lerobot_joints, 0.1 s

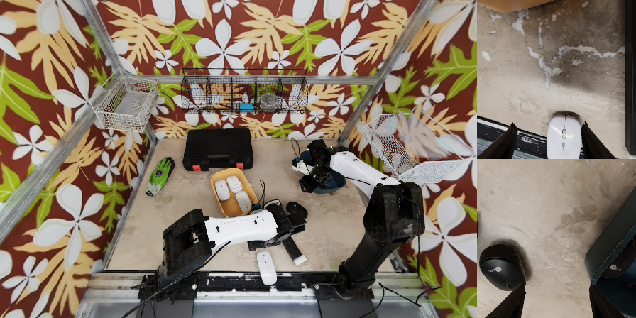R joints 8 106 83 -60 1 -31, 363 -254 96, 10 0 -100, 62 -78 6, 66. L joints -71 113 87 -69 -8 -85, 139 -14 78, 11 14 -98, 22 -97 -12, 63. Camera -46 63 795, 63 0 -78, 0 -100 0
{"right_j1.pos": 7.8, "right_j2.pos": 106.1, "right_j3.pos": 82.5, "right_j4.pos": -60.3, "right_j5.pos": 1.0, "right_j6.pos": -31.0, "right_grip.pos": 69, "left_j1.pos": -71.0, "left_j2.pos": 113.1, "left_j3.pos": 86.7, "left_j4.pos": -69.3, "left_j5.pos": -8.4, "left_j6.pos": -84.6, "left_grip.pos": 66}

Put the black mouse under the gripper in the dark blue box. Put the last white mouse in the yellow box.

{"right_j1.pos": 11.6, "right_j2.pos": 102.2, "right_j3.pos": 77.5, "right_j4.pos": -60.7, "right_j5.pos": 1.2, "right_j6.pos": -32.0, "right_grip.pos": 69, "left_j1.pos": -73.8, "left_j2.pos": 113.2, "left_j3.pos": 88.5, "left_j4.pos": -70.6, "left_j5.pos": -6.0, "left_j6.pos": -89.4, "left_grip.pos": 66}
